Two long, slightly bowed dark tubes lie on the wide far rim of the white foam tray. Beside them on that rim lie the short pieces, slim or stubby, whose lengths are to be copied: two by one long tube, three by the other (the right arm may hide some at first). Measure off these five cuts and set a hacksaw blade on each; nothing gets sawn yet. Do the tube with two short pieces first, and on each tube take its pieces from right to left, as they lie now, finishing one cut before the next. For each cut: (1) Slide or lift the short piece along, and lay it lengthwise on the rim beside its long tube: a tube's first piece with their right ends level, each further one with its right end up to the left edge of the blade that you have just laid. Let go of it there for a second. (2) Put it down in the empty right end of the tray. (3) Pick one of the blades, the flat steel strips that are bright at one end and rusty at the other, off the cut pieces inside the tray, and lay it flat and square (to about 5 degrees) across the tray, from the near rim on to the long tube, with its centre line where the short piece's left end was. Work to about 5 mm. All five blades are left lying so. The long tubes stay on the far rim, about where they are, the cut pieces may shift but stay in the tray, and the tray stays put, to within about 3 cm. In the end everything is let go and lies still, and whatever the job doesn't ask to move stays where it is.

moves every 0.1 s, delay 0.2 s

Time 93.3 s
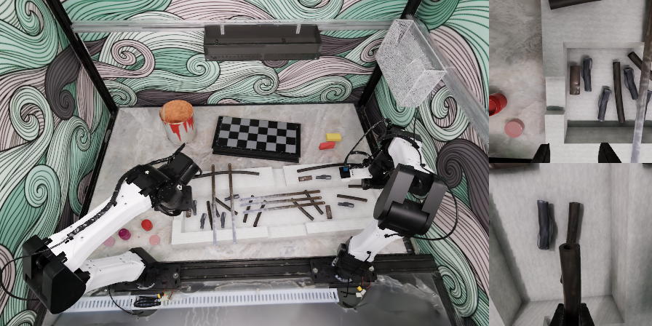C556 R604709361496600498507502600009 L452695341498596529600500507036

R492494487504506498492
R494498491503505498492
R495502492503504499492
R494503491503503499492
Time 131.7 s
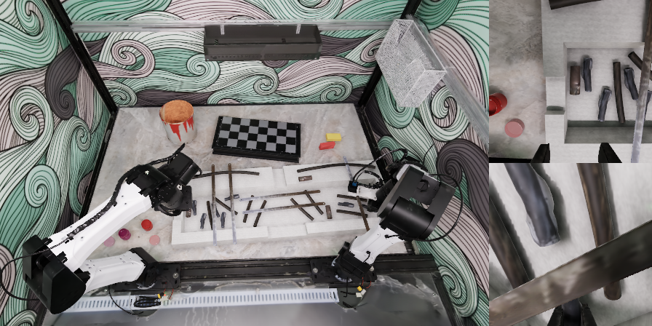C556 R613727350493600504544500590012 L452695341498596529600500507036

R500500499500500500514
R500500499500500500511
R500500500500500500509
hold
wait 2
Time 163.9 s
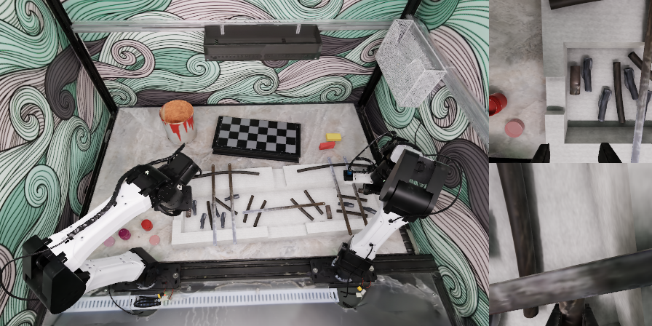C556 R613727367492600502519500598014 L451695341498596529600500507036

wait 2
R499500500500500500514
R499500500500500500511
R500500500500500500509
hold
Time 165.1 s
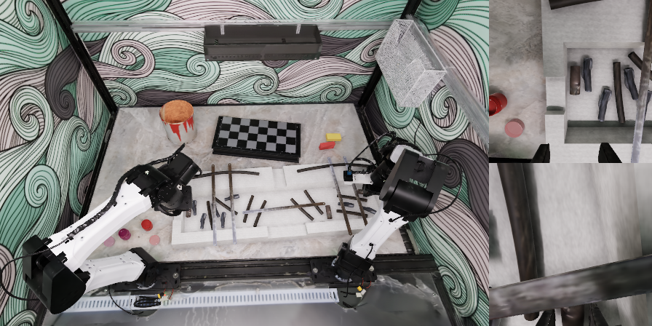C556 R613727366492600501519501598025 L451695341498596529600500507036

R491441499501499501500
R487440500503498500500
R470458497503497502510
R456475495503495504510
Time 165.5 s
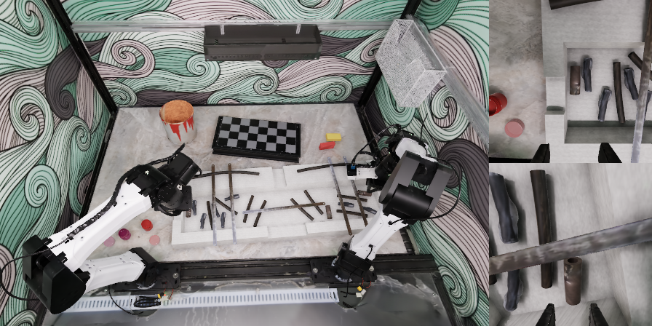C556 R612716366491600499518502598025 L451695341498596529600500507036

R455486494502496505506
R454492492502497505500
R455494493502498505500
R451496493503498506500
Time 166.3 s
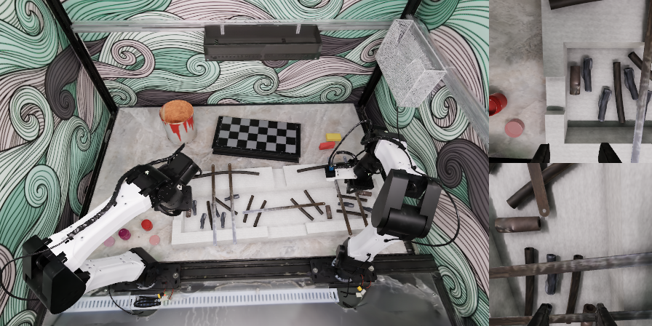C556 R590709362487599499506502600034 L451695341498596529600500507036

R464494499504500505500
R465494500505500505500
R462496499504500505500
R453497496504498506500
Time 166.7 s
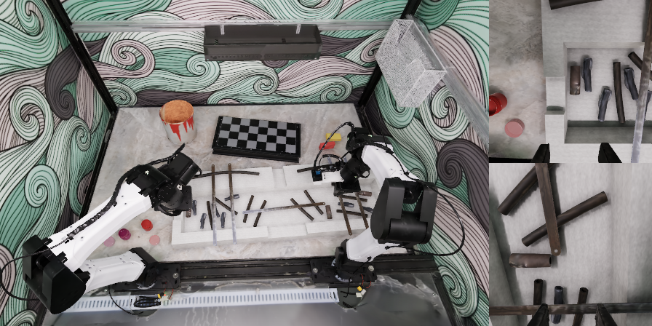C556 R578710360485599499501501600034 L451695341498596529600500507036

R463495498504500506500
R464495499504501506500
R461495499505501506500
R452496497505498507500
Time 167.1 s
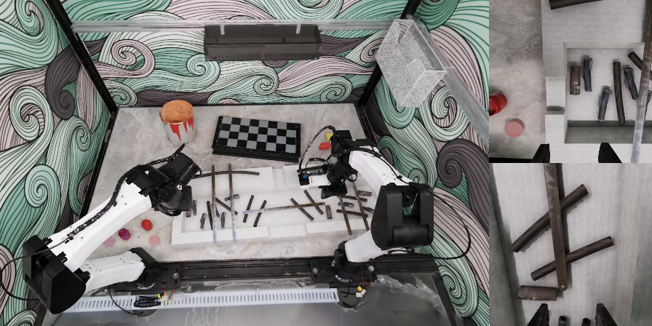C556 R567711358482598499496500600034 L451695341498596529600500507036

R462495499504500507500
R463494500504501507488
R460495500504501507488
R451496497504498507493
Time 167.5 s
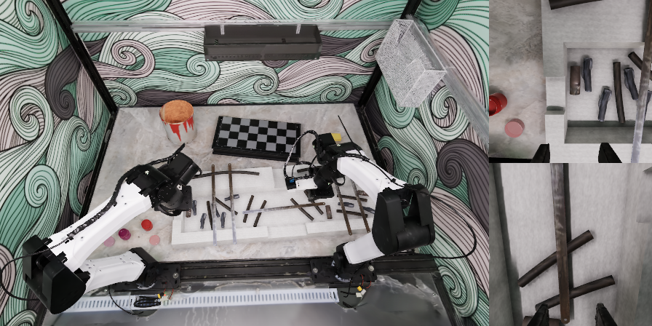C556 R556712356480598500491499600034 L451695341498596529600500507036

R462496498503500507500
R465502500503501507500
R467507501503502507500
R469509501502501506500
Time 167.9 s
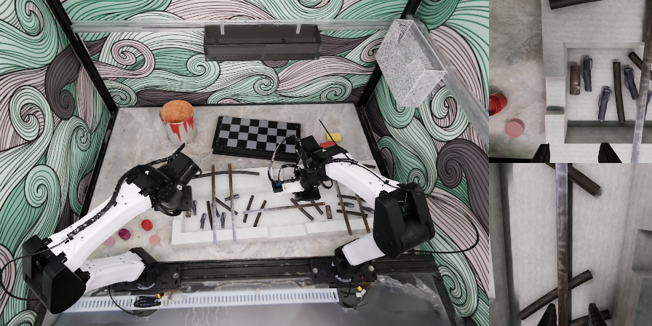C556 R544712354477597501488496599023 L451695341498596529600500507036

R477512501501501506500
R486513503501502505500
R490514502501502505500
R490512502501501504500
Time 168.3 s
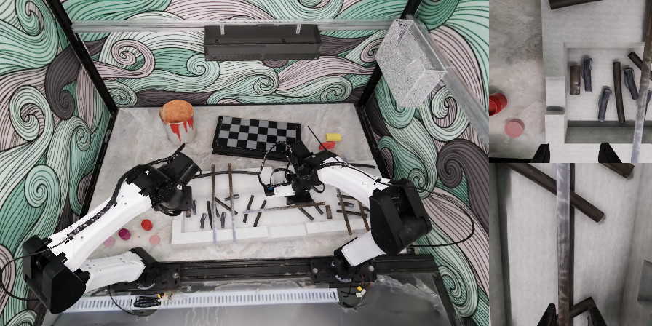C556 R538716353476597502487495599023 L451695341498596529600500507036

R489508503501500505500
R490505501501500504500
R492505499500500504500
R493505497499500503500
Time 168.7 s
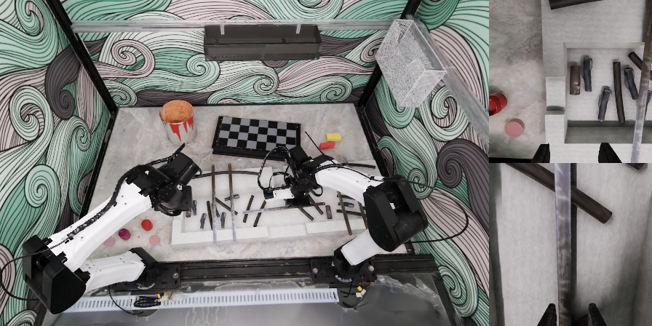C556 R538721353476597501488496599023 L451695341498596529600500507036

R494505496498500503500
R494503496498500503500
R494501497499500503500
R493499499500500503500
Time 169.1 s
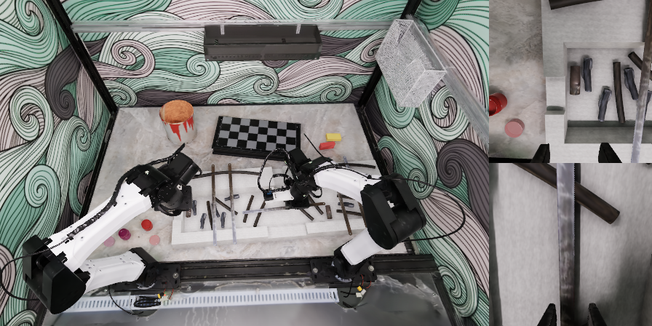C556 R538723352476597500488497599023 L451695341498596529600500507036

R492499499500500504500
R492498499500500504500
R493499499500501503500
R494498499500501503500
R496498500
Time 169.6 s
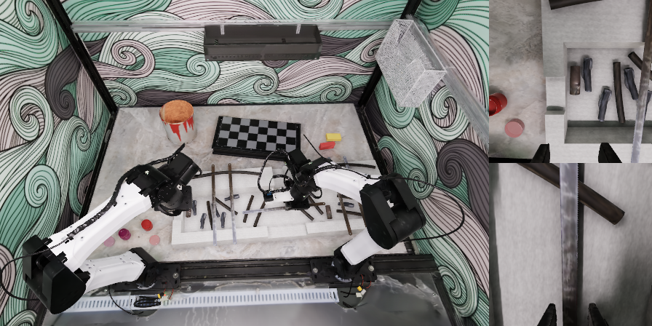C556 R538724351476597500488497599023 L451695341498596529600500507036

R497498500
R499498501
hold
hold
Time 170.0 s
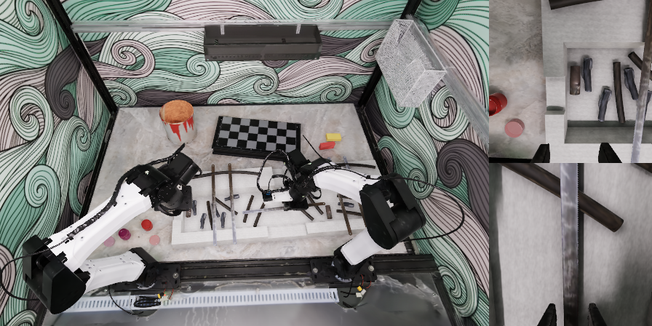C556 R537724351474596499489498599023 L451695341498596529600500507036

hold
R501502500499499499500
R501505498
R502508497497499498500
R502508497497499498500
R502510496496499497500
R502511496496498497500
R502510497496498498500
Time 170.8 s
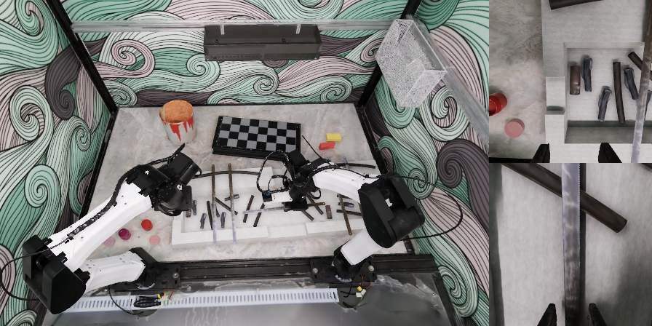C556 R537725351474597498489499599023 L451695341498596529600500507036

R502508498497499498500
R501505499
R501503499
R501503499
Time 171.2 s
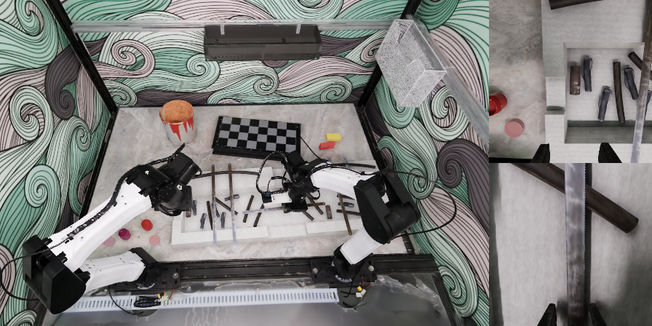C556 R537727350475597496489502599023 L451695341498596529600500507036

R501503499
R501503500
hold
hold
hold
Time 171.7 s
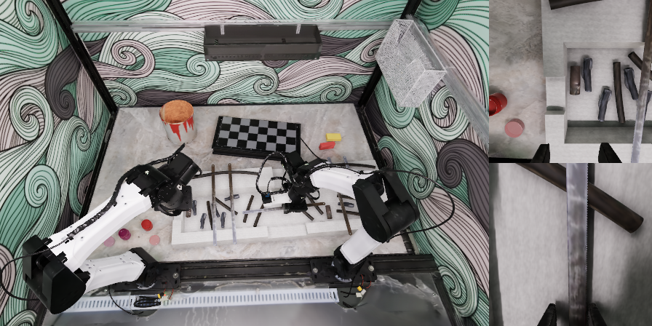C556 R537727350476597494489503599023 L451695341498596529600500507036

hold
hold
hold
hold
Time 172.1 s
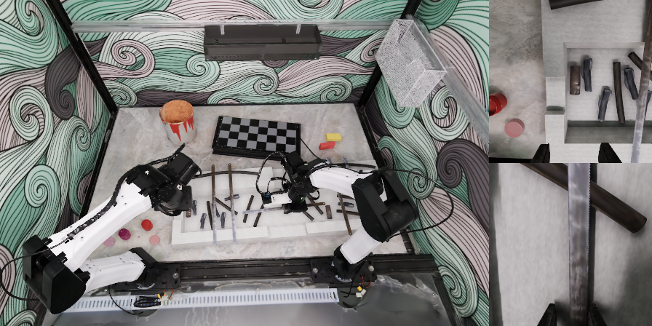C556 R537728350476597494488503599023 L451695341498596529600500507036

hold
hold
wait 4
R501500500500500500484
R501500500500500500484
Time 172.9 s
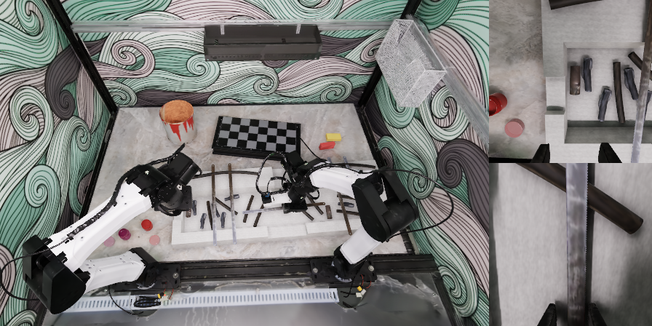C556 R537727350476597494488503599023 L451695341498596529600500507036

R501500499500500500493
hold
hold
hold
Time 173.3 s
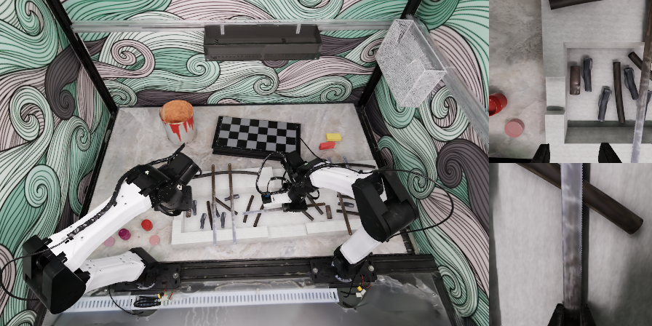C556 R537727350476597494488503599011 L451695341498596529600500507036

R500492500
R499485502
R501470500499500499490
R502459498499500499490
R504451495
R506448493499501499490
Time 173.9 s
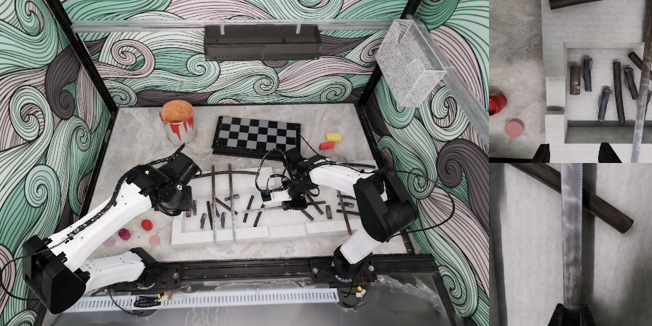C556 R537723351477597493488504599011 L451695341498596529600500507036

R510461494499507500490
R513475496499512500490
R518489499499520500490
R519495503500525500490
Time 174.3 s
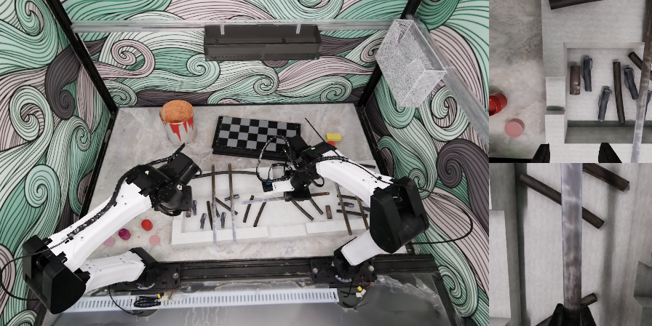C556 R537709352475597496489501599011 L451695341498596529600500507036

R520498504501529500490
R521501504501530500490
R520501506502531500490
R520501508502531501490
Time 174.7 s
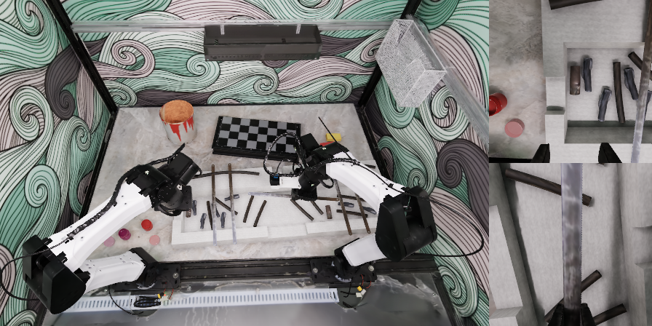C556 R543707352475597500511503599011 L451695341498596529600500507036

R520500509503531501490
R521500510503531501490
R520500510503531500490
R520501510503531500490
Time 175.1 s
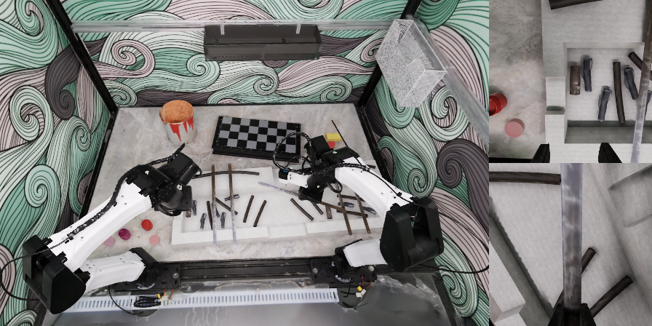C556 R549707353476597506539504592011 L451695341498596529600500507036

R521501510503532500490
R522501510503532500490
R522500510504532500490
R521500510504532500490
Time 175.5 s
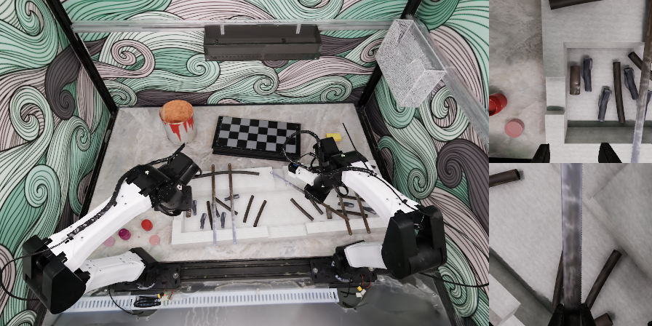C556 R555708354479597513563504577011 L451695341498596529600500507036

R522500510504532500490
R522500511504532500490
R523500511505532500490
R523500511505532500490
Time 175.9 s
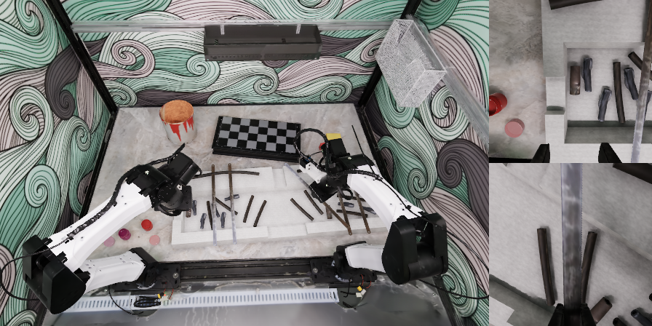C556 R561708356484597518583503556011 L451695341498596529600500507036

R522500512505532500490
R522499513506532500490
R518505514506527501490
R515510513507522501490
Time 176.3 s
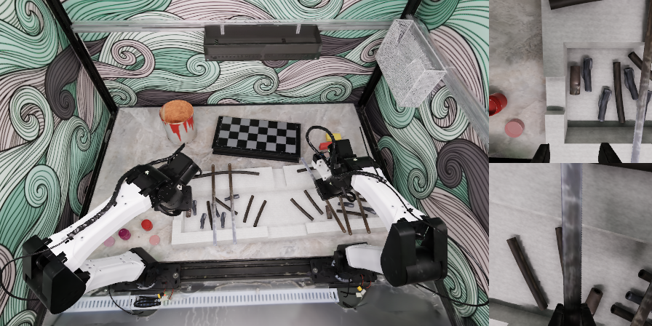C556 R567709357489597522594503534011 L451695341498596529600500507036

R510508512507515500490
R507508510506510500490
R505507510506507499490
R504509508505505499490
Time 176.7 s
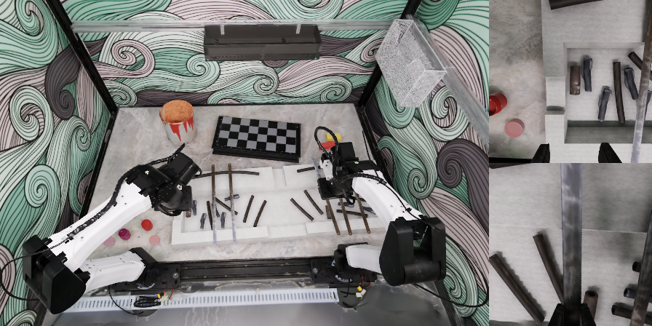C556 R570712358492596525599505513011 L451695341498596529600500507036

R504509507504504499490
R503508508504504499490
R504508506503503499490
R504508503502503499490
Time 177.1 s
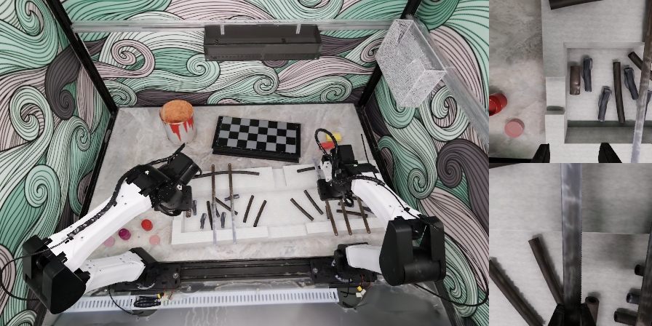C556 R570715359492596526599505511011 L451695341498596529600500507036

R504507502501503499490
R504505503502503499490
R504503504502503499490
R504502505503503499490
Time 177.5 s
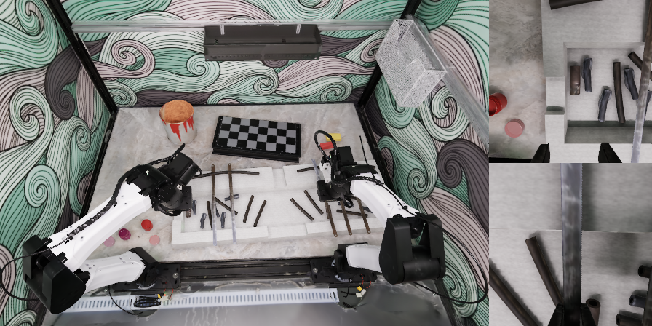C556 R570716358492596525599505511011 L451695341498596529600500507036

R504502505503503499490
R503502505503503499490
R503501504502503499490
R503500504502502499490
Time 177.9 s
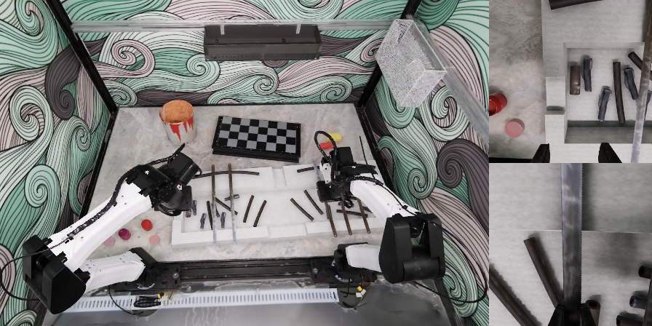C556 R571717358493596526599505510011 L451695341498596529600500507036

R502499503
hold
hold
hold
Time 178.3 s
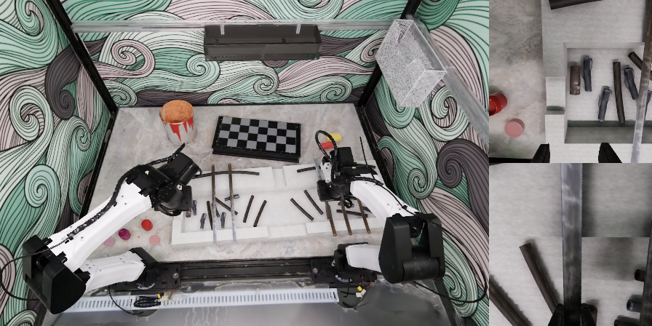C556 R571717359494596528600504508011 L451695341498596529600500507036

hold
R499500499499500500526
R499500499499500500526
R499500499500500500520
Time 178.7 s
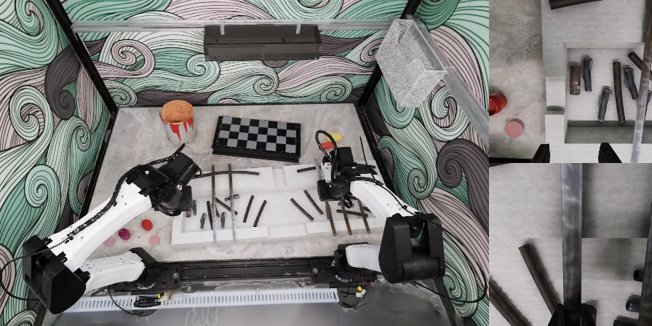C556 R571717359494596528600504508013 L451695341498596529600500507036

hold
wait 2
R501497494497500500500
R501493490495500500500
R501479488494500500500
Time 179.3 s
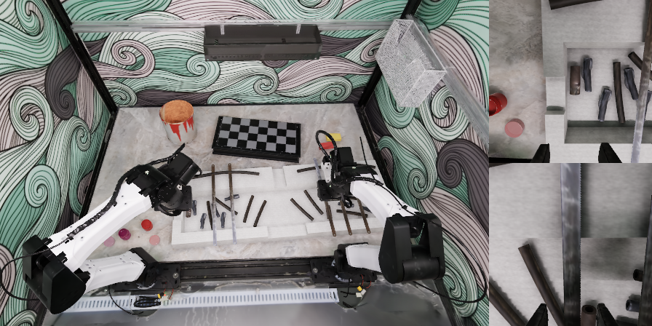C556 R572717359494596528600504508036 L451695341498596529600500507036

R500464490496499500500
R499449494499499500524
R500444492501499500524
R500453494502499500513
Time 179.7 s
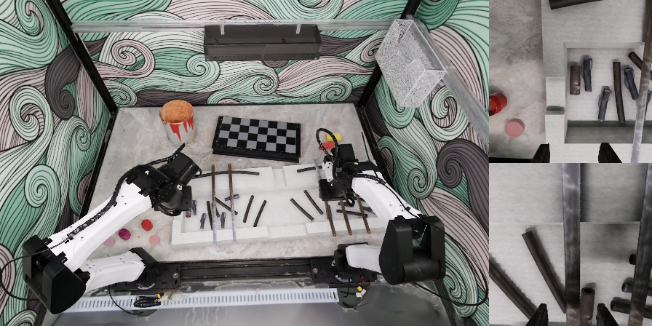C556 R572711357495597524600504507041 L451695341498596529600500507036

R500464496502499500500
R500481496
R500489497
R500494498
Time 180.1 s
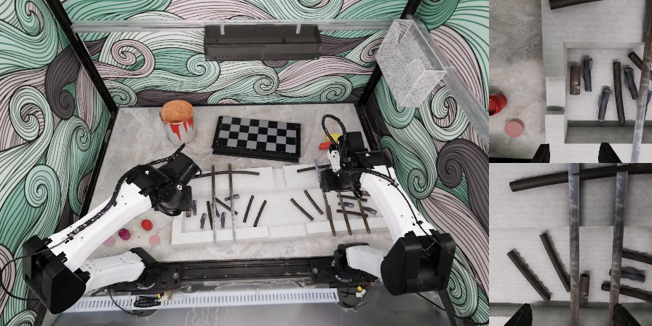C556 R572698358494596528600504508060 L451695341498596529600500507036

R499493500
R499493501
R499493501
R500494502
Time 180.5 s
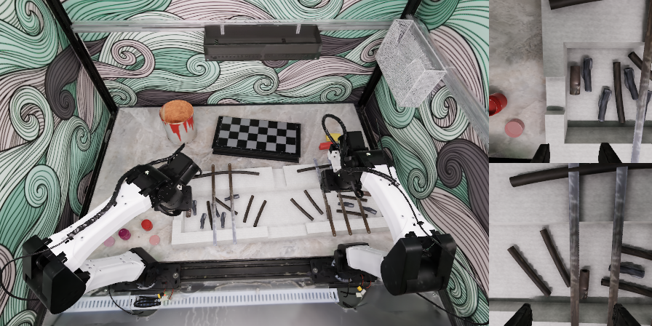C556 R572697357494596526600504508060 L451695341498596529600500507036

R500496501
R500497500
hold
hold
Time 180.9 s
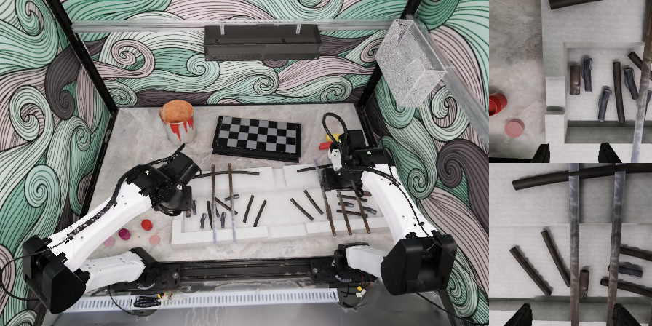C556 R572696357494596527600504508060 L451695341498596529600500507036

hold
hold
hold
hold
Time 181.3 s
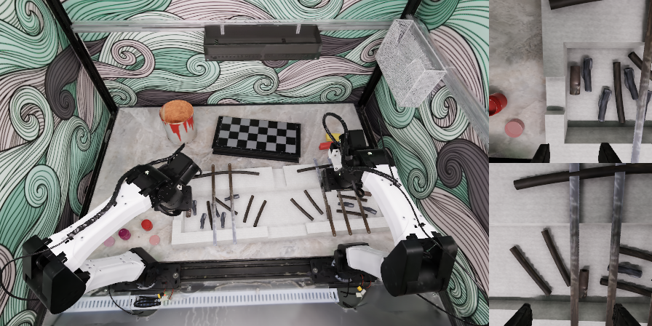C556 R572696357494596527600504508060 L451695341498596529600500507036

hold
hold
hold
hold
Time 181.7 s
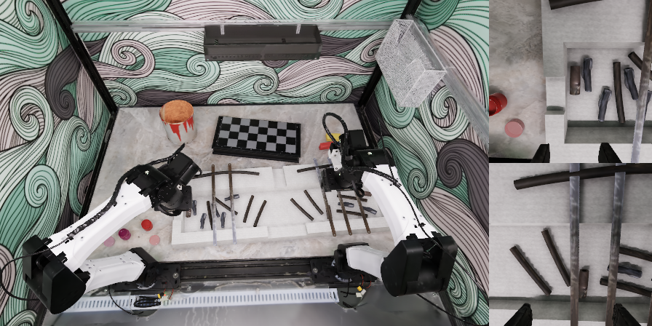C556 R572696357494596527600503508060 L451695341498596529600500507036

hold
hold
hold
hold
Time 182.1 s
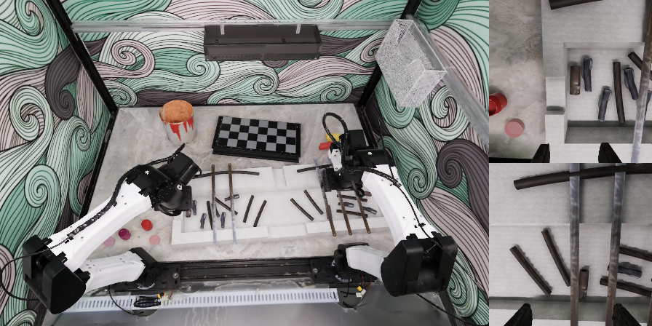C556 R572696357494596527600503508060 L451695341498596529600500507036

hold
hold
hold
hold
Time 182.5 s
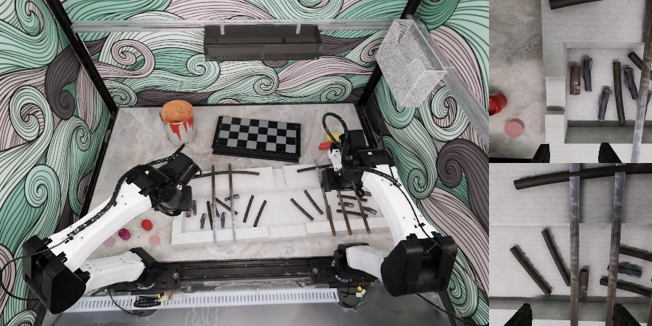C556 R572696357494596527600503508060 L451695341498596529600500507036

done
